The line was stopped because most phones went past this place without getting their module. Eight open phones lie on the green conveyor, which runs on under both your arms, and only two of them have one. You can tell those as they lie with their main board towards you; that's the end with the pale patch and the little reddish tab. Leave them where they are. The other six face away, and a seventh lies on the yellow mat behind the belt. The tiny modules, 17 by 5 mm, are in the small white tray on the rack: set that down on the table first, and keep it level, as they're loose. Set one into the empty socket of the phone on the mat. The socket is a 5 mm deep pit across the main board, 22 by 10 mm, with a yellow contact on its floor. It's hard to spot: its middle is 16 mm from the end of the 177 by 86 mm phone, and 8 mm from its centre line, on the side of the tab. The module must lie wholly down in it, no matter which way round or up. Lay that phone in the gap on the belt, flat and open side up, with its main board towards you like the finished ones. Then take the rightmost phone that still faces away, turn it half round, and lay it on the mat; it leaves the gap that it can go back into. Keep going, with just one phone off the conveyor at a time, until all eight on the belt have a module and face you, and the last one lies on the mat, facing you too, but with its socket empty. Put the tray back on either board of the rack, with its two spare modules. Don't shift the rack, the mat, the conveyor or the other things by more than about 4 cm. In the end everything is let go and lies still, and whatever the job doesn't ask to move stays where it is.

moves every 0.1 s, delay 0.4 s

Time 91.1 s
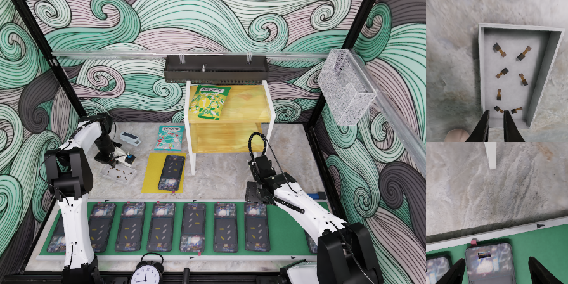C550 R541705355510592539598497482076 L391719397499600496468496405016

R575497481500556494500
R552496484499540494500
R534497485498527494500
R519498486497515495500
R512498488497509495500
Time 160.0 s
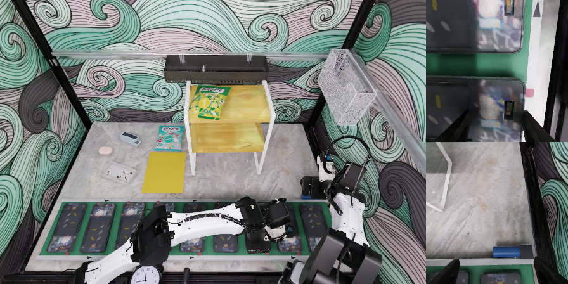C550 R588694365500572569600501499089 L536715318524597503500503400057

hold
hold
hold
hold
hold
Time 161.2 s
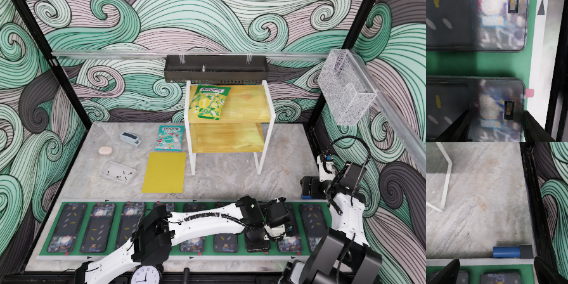C550 R588694364500572569600501499089 L536715319523597504501503400057

L500506499
L500504499
L501503499
L500503499
L500503499
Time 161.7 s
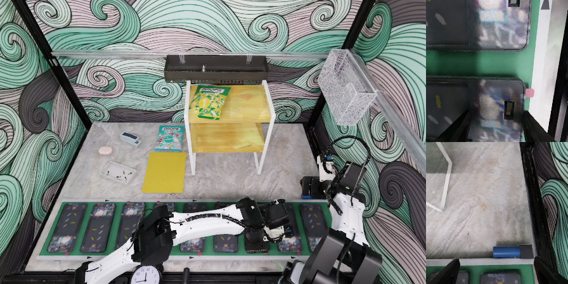C550 R588694364500572569600501499089 L536717319523597503501503400057

L499503499
L500503499
L500500500500500500490
L500500500
hold
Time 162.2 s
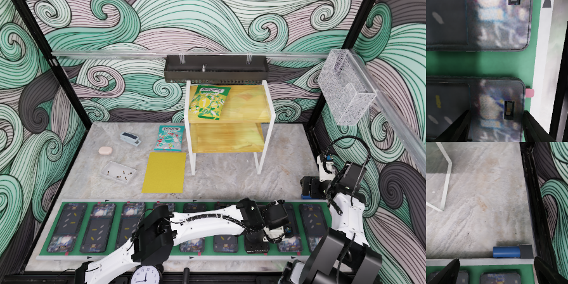C550 R588694364500572569600501499089 L536718319523597503501503400057

hold
L500500500500500500515
L500500500500500500515
L500500500500500500514
hold
hold
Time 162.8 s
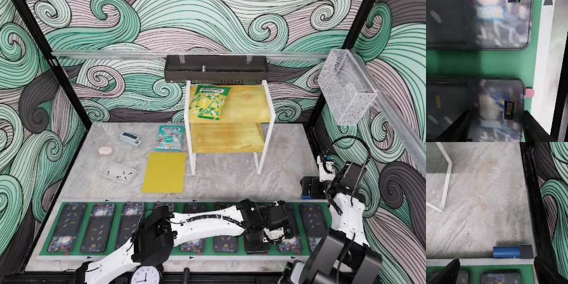C550 R588694364500572569600501499089 L535719319522597504500504400057

hold
L499493500
L499487500
L499479500
L499474500
L490480506499500503500
L482487512498500505500
L465496528495500508500
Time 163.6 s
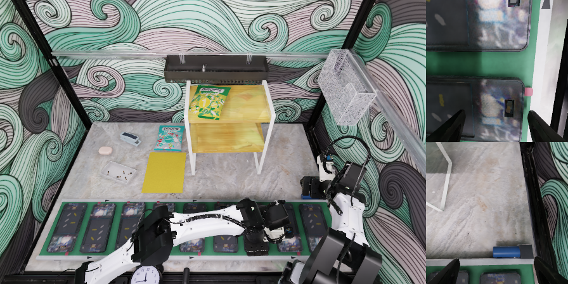C550 R588694364500572569600501499089 L536718319523597505500505400071

L454497540494500510500
L444495549493501511506
L440490550493502511506
L444489542493503509505
L450489533493504508500
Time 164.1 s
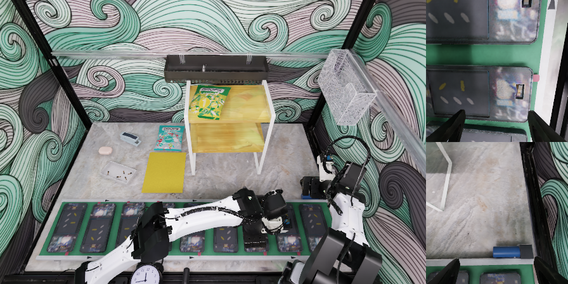C550 R588694364500572569600501499089 L532712325520598503501503400071

L467492517494505506500
L480496506495505503500
L492502497496504502500
L497509491497504501500
L497508490497503502500
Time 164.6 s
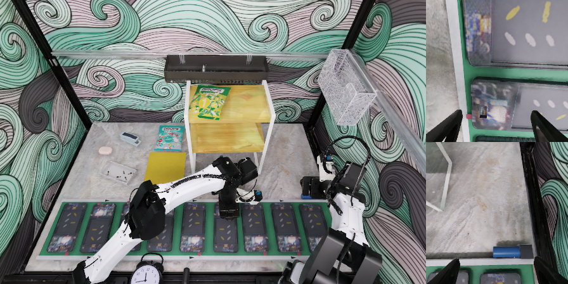C550 R588694364500572569600501499089 L510713347507600496505495400077

L498505491497502501500
L502497494
L502496494
L501496493
L501496493
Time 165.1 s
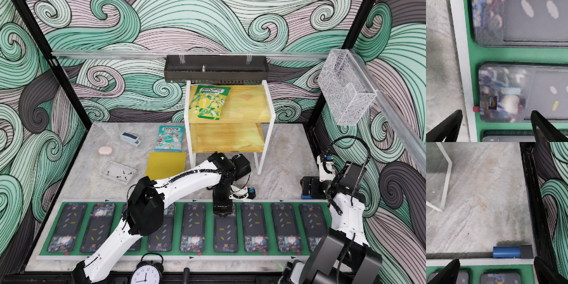C550 R588694364500572569600501499089 L506716349504600493503493400077

L500496494
L500497495
L500497496
L499497498
L499497499
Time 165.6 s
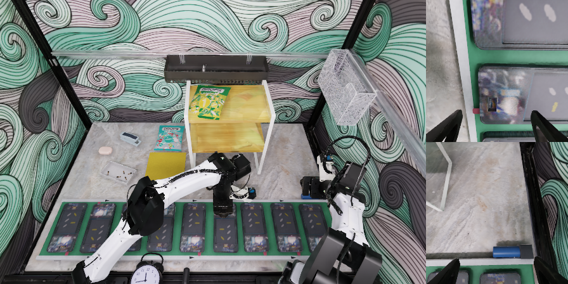C550 R588694364500572569600501499089 L506716349505600493502493400077

L499496500
L499496500
L499496500
L500496500
L500497501
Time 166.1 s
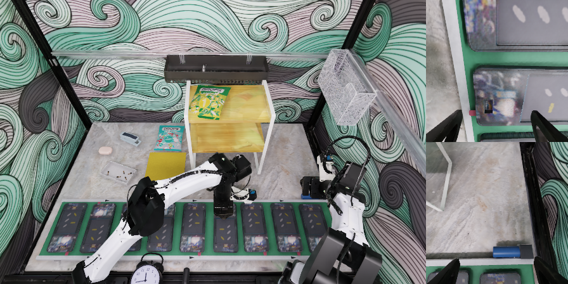C550 R588694364500572569600501499089 L507716348505600492501492400077

hold
hold
hold
hold
L503502500
L504504499501501500500
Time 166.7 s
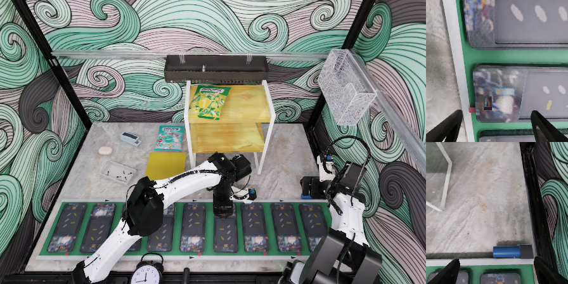C550 R588694364500572569600501499089 L506715348505600492501492400078

L505505499
L506507499
L507510499501502500500
L506510501
L504510501
L503510502
L503510503
L503510502
L503510502
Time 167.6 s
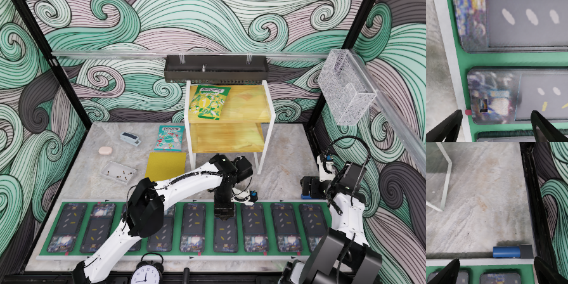C550 R588694364500572569600501499089 L507715346505600492500492400078

L502510502
L501513502
L500516501
L499515501
L498515500
L496517499
L495517498499500503500
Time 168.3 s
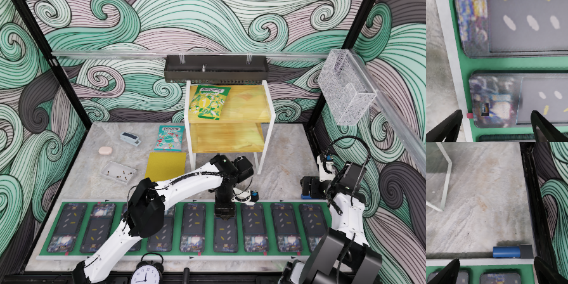C550 R588694364500572569600501499089 L508716347506600492499492400078

L494518498499500503500
L495518498499500503500
L495515498499500503500
L496514499
L496517499
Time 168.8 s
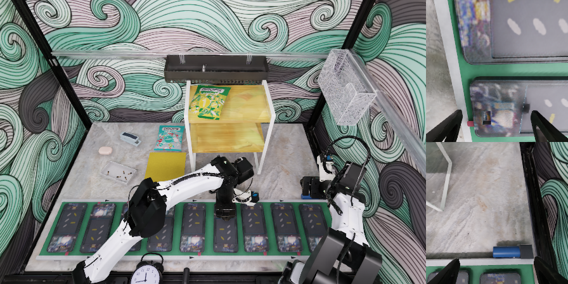C550 R588694364500572569600501499089 L509718347507599493499493400078

L496517499
L500500500500500500500
hold
L500500500
hold
L500501500500500500496
L500502500
L500502500500500500460
L499502501500500500460
L499503501500499500460
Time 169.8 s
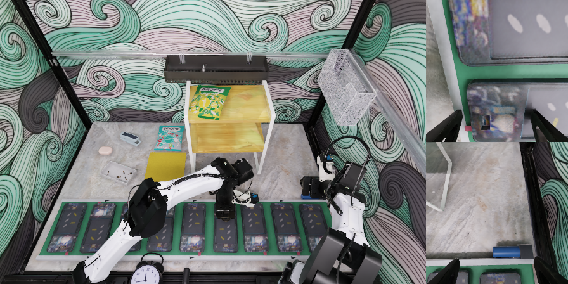C550 R588694364500572569600501499089 L509719347507599493499493400077

L498504501500499501460
L498504500500500501460
L499495500
L499486500
L498474500
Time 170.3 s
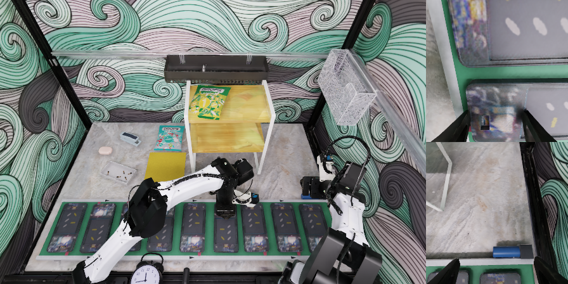C550 R588694364500572569600501499089 L509719347507599493498493400058

L498463500
L486465497499492501490
L473473493498484503490
L449483488496467504490
L437476493499452500490
L430469499504439496490
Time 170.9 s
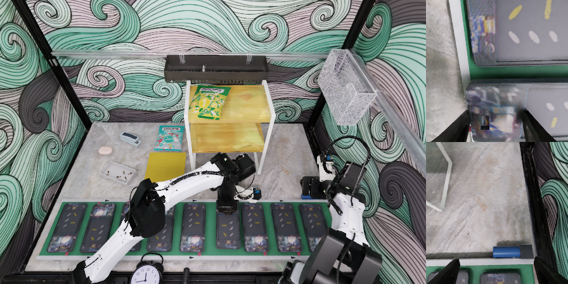C550 R588694364500572569600501499089 L511712349510599495498495400058

L432469505507432493490
L434476505508429494490
L433484503506428495490
L431488502505427496490
L429488502504427496490
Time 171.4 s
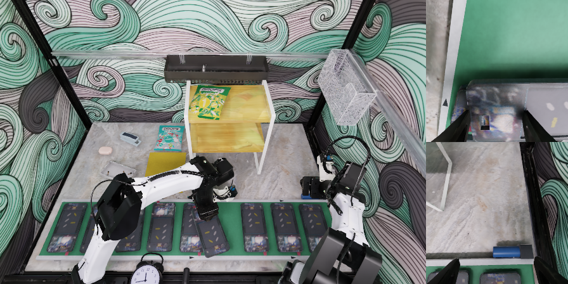C550 R588694364500572569600501499089 L487711341503600492542492409058

L427487502505427497490
L426488502504427498490
L432491516503428498490
L439493531503428499490
L467495553502429500490
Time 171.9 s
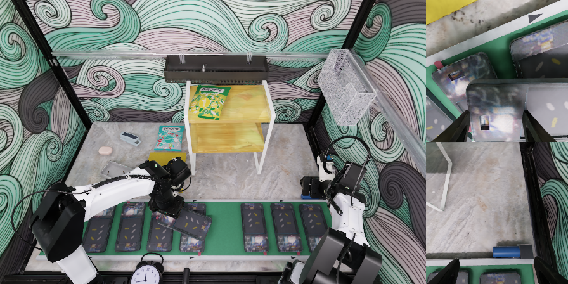C550 R588694364500572569600501499089 L456708339506600500596495473058

L491496566501430500490
L513500578502431500490
L518505577503429500490
L514514564502434500490
L508522551501440501490
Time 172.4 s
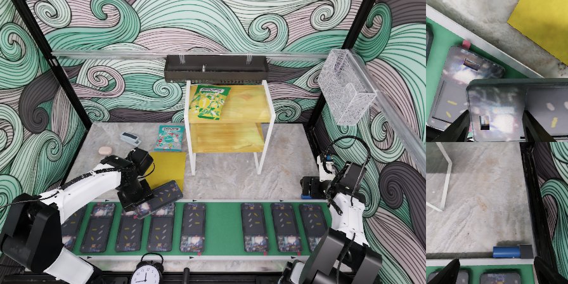C550 R588694364500572569600501499089 L433707349502600507581494559058

L500524529499456502490
L495523515499469502490
L493516505500481502490
L493511504501489502490
L493507502501493502490
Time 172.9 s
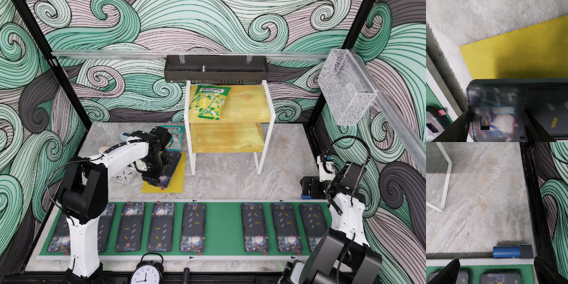C550 R588694364500572569600501499089 L442715378498600509521492597058

L492505500500495503490
L492503499499496503490
L492501499499496503490
L492501498499497503490
L492501498499497503490
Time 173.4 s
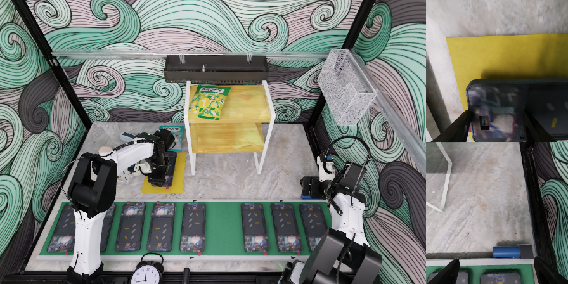C550 R588694364500572569600501499089 L443721381496600509503491600058

L493501498499497503490
L494501498498498502490
L496504497
L498506497
L500507499
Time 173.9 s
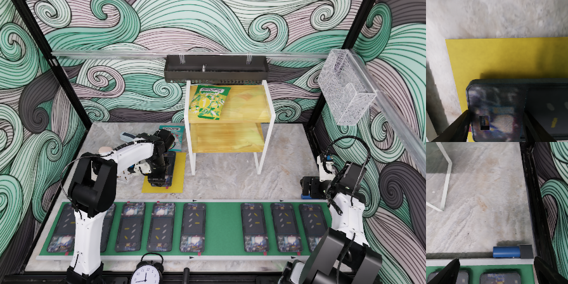C550 R588694364500572569600501499089 L442721382495599509501491600058

L501509499
L501508500
L501507501
L502504502
L502504502
